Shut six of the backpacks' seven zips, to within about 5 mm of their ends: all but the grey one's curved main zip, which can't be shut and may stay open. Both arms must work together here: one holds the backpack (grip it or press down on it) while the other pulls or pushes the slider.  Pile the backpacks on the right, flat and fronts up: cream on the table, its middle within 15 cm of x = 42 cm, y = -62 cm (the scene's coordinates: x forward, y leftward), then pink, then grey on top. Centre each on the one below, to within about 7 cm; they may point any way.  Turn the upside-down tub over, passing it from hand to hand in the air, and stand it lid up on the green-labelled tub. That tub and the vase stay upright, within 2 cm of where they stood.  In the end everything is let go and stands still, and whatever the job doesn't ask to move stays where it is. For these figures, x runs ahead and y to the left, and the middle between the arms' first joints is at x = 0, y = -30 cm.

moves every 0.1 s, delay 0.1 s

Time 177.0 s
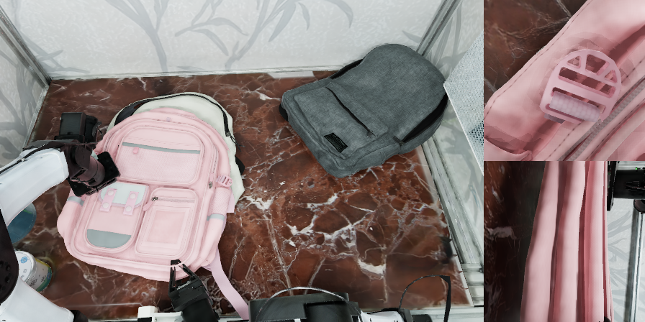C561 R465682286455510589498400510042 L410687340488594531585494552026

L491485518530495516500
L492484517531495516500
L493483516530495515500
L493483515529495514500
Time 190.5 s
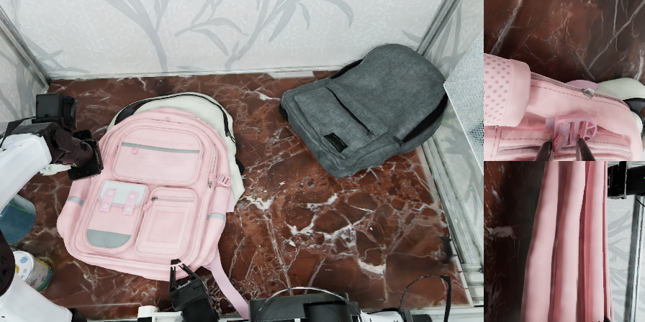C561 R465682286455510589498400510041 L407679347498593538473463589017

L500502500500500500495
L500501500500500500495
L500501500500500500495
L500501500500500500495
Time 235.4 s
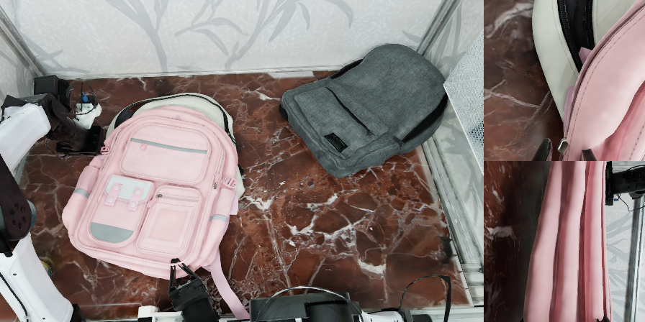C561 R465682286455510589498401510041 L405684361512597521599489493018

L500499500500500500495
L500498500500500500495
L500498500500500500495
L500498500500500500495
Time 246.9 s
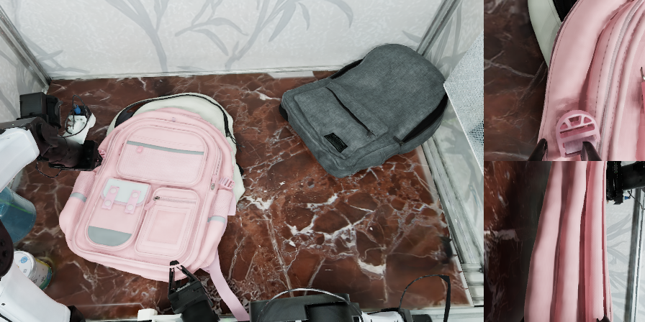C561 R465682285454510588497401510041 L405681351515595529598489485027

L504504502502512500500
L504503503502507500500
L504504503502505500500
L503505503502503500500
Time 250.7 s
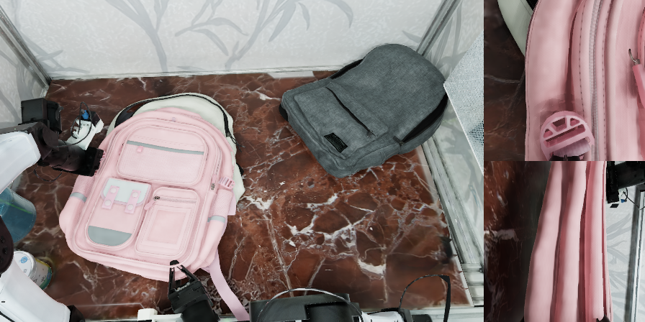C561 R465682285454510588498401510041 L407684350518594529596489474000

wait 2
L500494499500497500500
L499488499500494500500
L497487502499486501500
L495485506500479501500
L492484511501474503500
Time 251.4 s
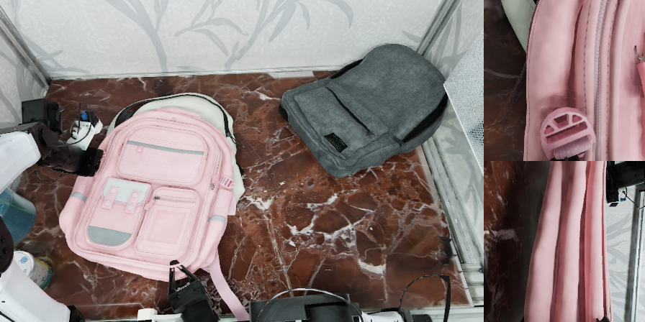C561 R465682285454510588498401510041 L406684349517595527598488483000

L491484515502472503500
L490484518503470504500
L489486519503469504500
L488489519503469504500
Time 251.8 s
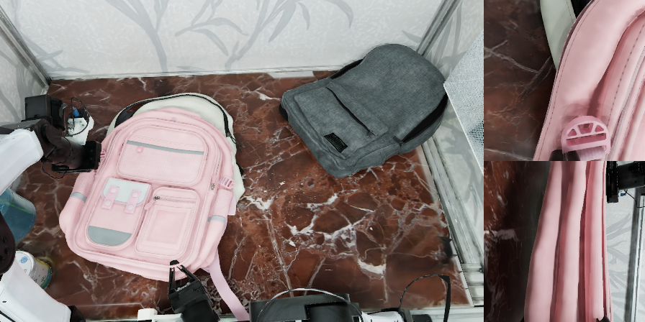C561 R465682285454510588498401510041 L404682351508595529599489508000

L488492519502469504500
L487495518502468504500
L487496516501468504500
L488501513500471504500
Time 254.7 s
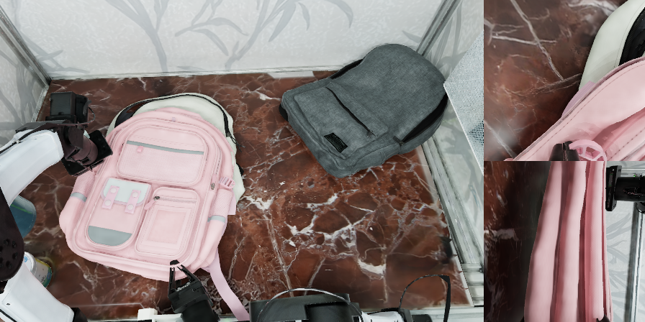C561 R465682285454510588498401510041 L404682353487593533584493554000

L501506493496500499500
L501506493496500499500
L501506494496500499500
L501506494496501499500
L501505494497501499500
L501505494496500500500
L500505494497500500500
L500505494497500500500
L501505494497501500500
L501505494497501500500
L501505494497500500500
L500505495497500500500
L500505495497501500500
L501505495497501499500
L501505495497501500525
L501505495497500500525
L503505496498501498516
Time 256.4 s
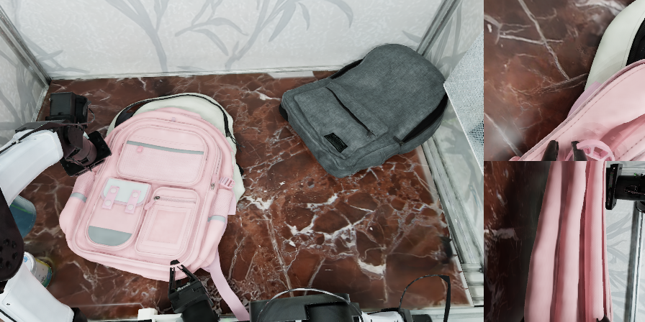C561 R465682285454510588498401510041 L402682351484594531583496556024

L506504499499502497500
L506504500499502497500
L506504499499502497500
L506504499503502500500
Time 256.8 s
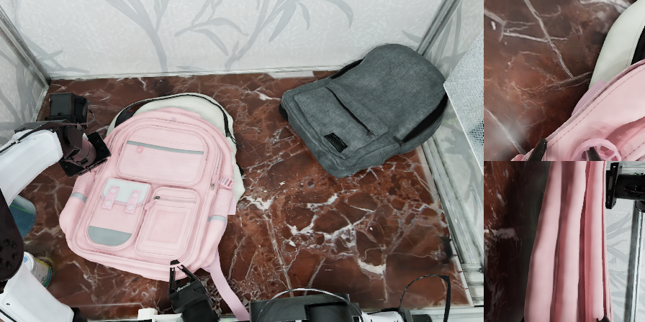C561 R465682285454510588498401510041 L402682351484594531583496556025

L506504499506502502500
L506504498512502506500
L506503498516502509500
L504501502520501511500
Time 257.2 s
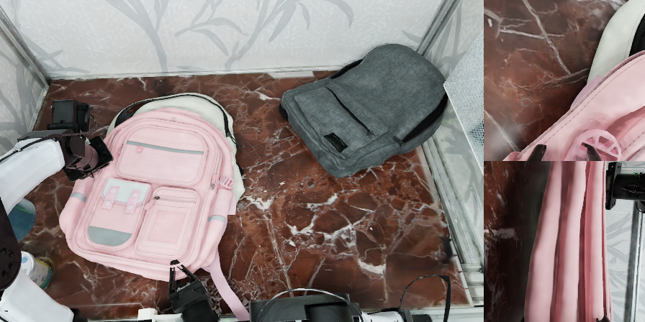C561 R465682285454510588497401510041 L408688345486594532586495551025

L490483521530497515500
L487485525532497515500
L486486526532496516500
L486486526528496513500
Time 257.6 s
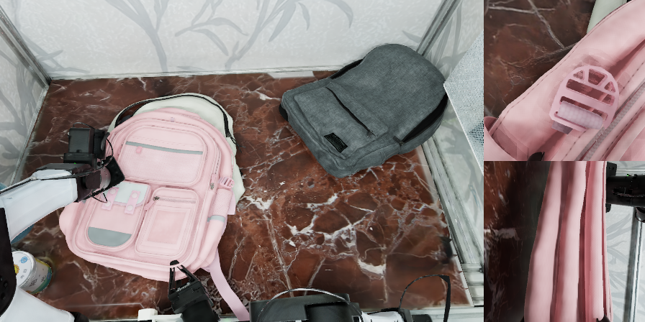C561 R465682285454510588497401510041 L409688344477584549587495549025

L487487525525496511500
L488488524524496510500
L489489522520496507500
L490490519516496505500
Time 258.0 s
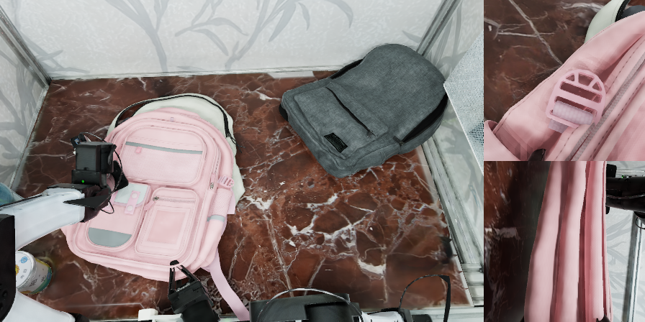C561 R465683285454510588495401509041 L409687345469573561588497548025

L491491516512496502500
L492492514510497501500
L492492513509496501495
L492492513509496501495
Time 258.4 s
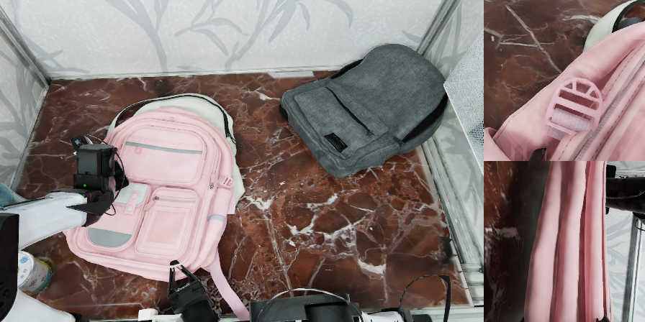C561 R465683285454510588495401509041 L408687346469571563588497547023

L492492513509496501492
L492491513509496501492
L492491513509496501492
L492490513509496501494
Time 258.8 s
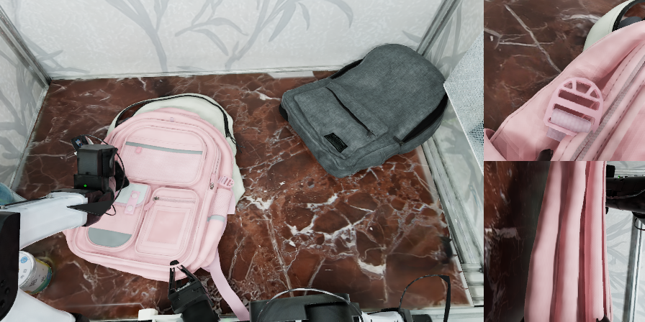C561 R465683285454510588496401509041 L408687346469571563588497547013

L492490512509496501495
L491491512508496501495
L490491511508495501495
L488491510508495501500
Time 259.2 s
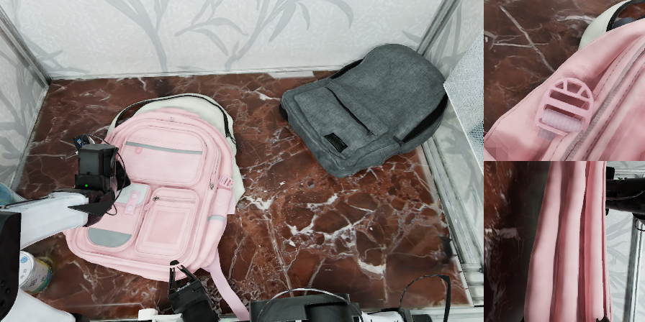C561 R465683285454510588496401510041 L410687347471571564589496546000

L486492510507494502500
L486492510507494502500
L486492510507494502500
L486492510508494502500
L486492510508494502500
L486492510507494502500
L486491510508494502500
L486491510508494502500
L486492510508494502500
L486492510508494502500
L486492510508494502500
L486491510508494502500
L486492510508494502500
L486492510507494502500
L486491510508494502500
L486491510508494502500
L491494505505496501500
L496495501503498501500
L498496499502498501500
L497494498502497501508
L494492498504496501508
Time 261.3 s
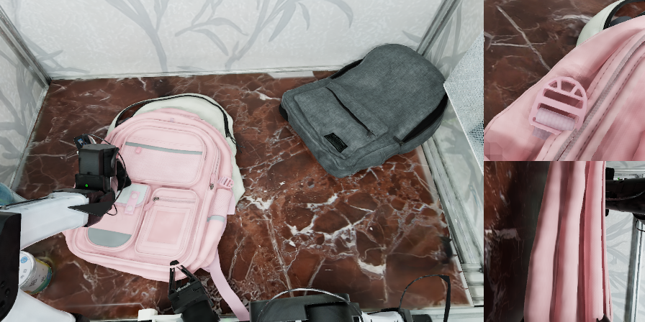C561 R465683285454510588497401510041 L410687346471571564589496545001

L491487498506494501519
L491482499508494501514
L492481501509494500515
L494481503509494500508
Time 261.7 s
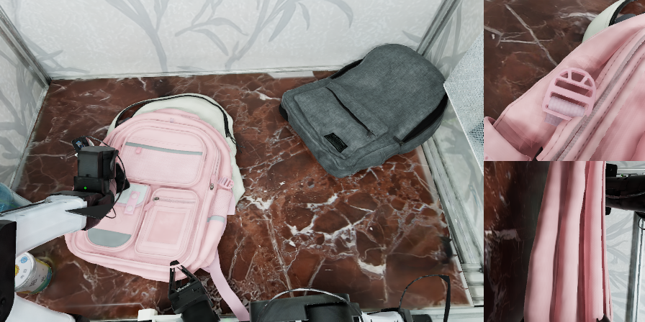C561 R465683285454510588498401511041 L410686344470571563589497546022

L492483506509494501505
L491485507508494501500
L491485508508494501500
L491485508509494502500
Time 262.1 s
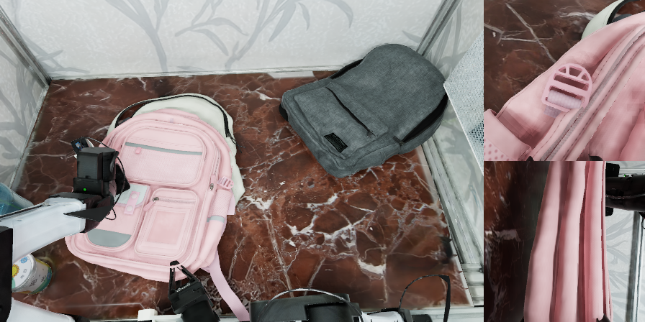C561 R465683285454510588498401511041 L410685343470571563589496546026

L491485508509495502500
L491485508509495502500
L491485509508495502500
L493486509508496501500
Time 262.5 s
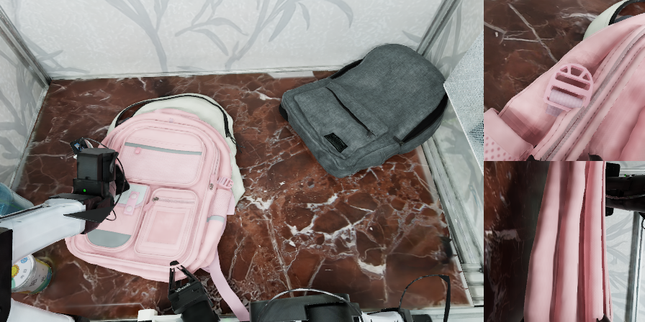C561 R465683285454510588497401510041 L410685343469570564588496548026

L495486510507497501500
L496488509506498501500
L497489509506498501500
L498489509505499500500
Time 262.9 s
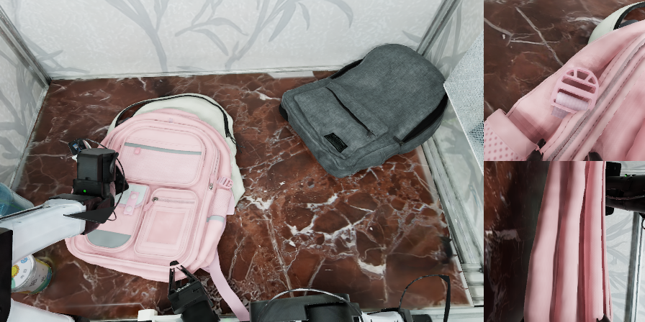C561 R465683285454510588497401510041 L409684343466569564587497550026

L500490509505500499500
L501491509505501499500
L502491508505501499500
L503492508504501499500
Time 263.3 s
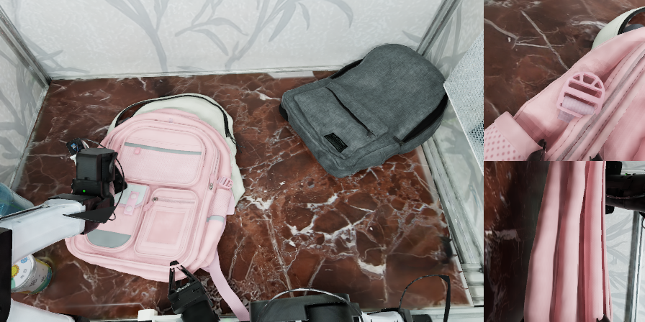C561 R465683285454510588497401510041 L408684343465568564586497551026

L503493507503501499500
L503494506503501499500
L503494505
L503495504
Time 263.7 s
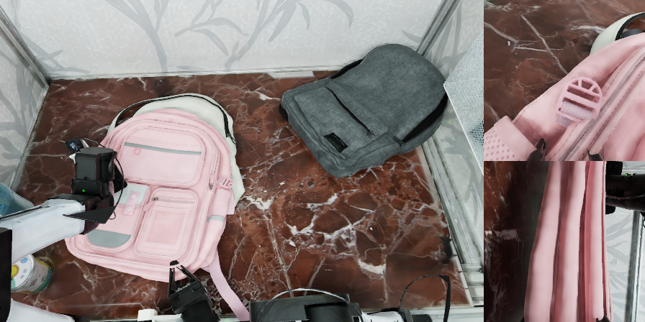C561 R465683285454510588497401510041 L408683344465567565586496551026

L503496503
L503498502
L502499502
L502499502
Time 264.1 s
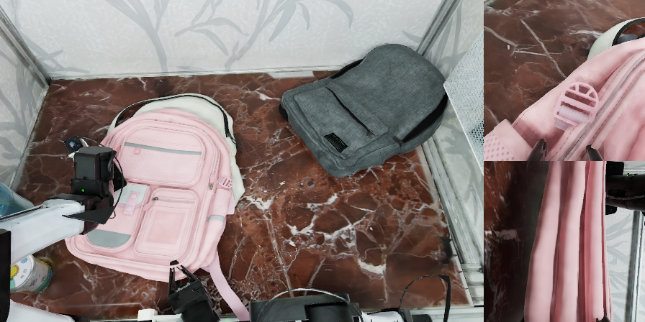C561 R465683285454510588497401510041 L408682344465566566586495551026

hold
hold
L501502499
L500502499
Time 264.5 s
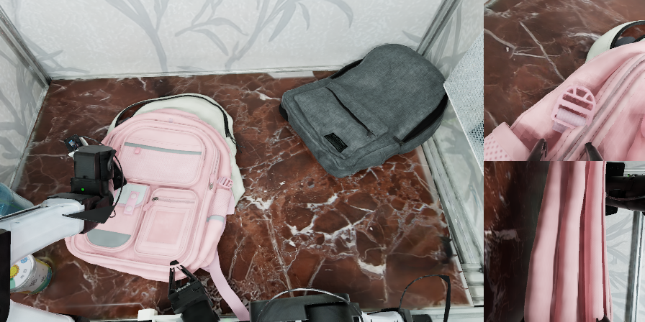C561 R465683285454510588497401510041 L408682345465566567586495551026

hold
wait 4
L497502499
L494503498499499500500
L492504501
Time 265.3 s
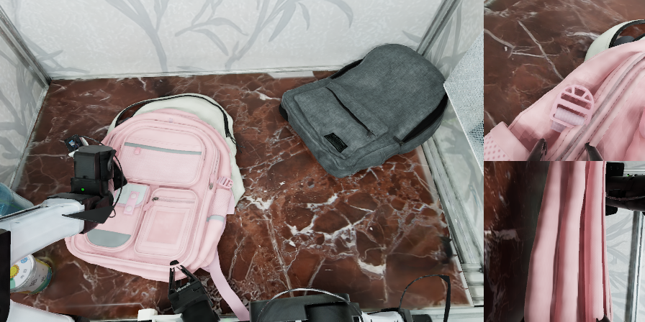C561 R465683285454510588497401510041 L408682345466566567586494550026

L490506503
L492506503499499500500
L495508505
L496510506
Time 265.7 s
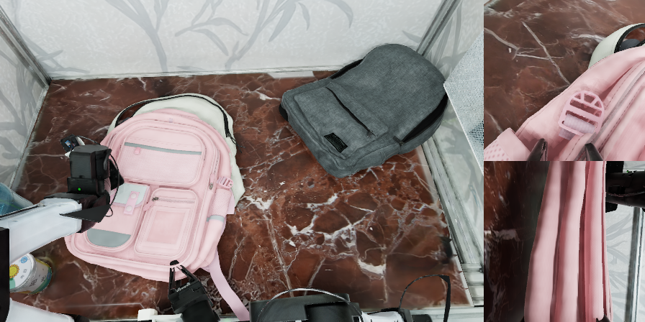C561 R465683285454510588497401510041 L406682345465566566586494551026

L496509507
L496509506
L496508506
L497506505
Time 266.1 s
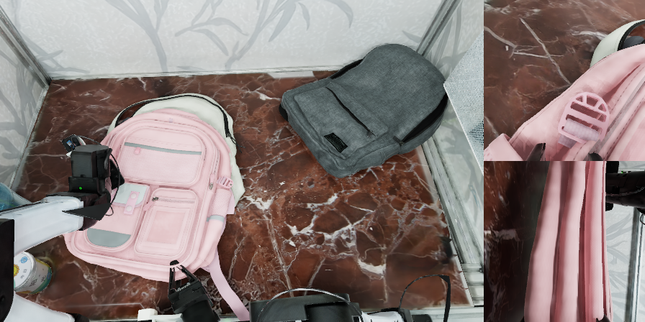C561 R465683285454510588498401510041 L406685346466567566586494551026

L497505504
L497503503
L497504503
L497504502499499501495
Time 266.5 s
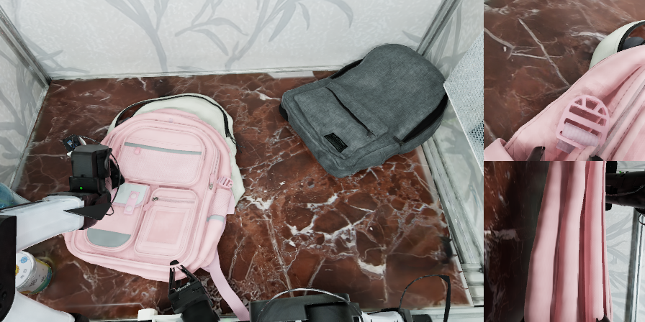C561 R465683285454510588498401510041 L405685347466567566586493551026

L497504502499499501495
L498503501499499501492
L498502500500500501492
L498500500500500501492
